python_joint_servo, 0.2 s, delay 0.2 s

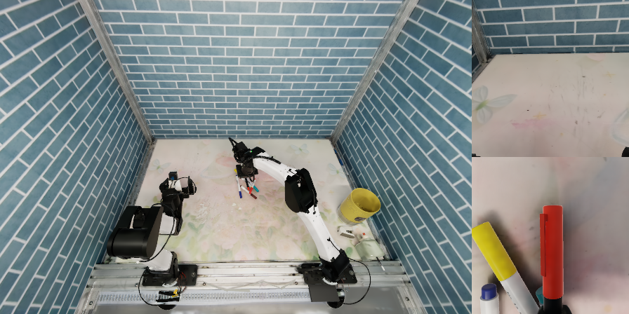R joints 36 144 126 -57 8 25, 456 0 25, 29 5 -96, 17 -98 0, 9. L joints -2 89 13 65 -9 2, 369 318 116, 97 12 -19, 12 -99 -5, 90. Camera -129 68 877, 64 -2 -77, -1 -100 1
right.servo_j([0.633, 2.507, 2.206, -0.994, 0.135, 0.431])
right.gripper.move(0.009)
left.servo_j([-0.032, 1.546, 0.227, 1.135, -0.159, 0.028])
left.gripper.move(0.090)

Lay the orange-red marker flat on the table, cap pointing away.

right.servo_j([0.635, 2.466, 2.238, -1.040, 0.136, 0.434])
right.gripper.move(0.000)
